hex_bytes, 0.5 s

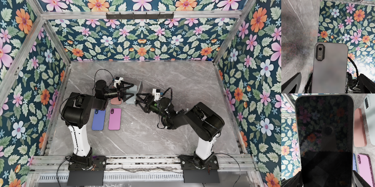R -16 820 450, -84 9 53, 5 99 -9, 72. L -59 823 512, 98 6 21, 4 -99 10, 94. Camera 970, -1 86 51, 100 1 0

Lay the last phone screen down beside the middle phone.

8048098047FB8048046B28028048007FE7F97FD000
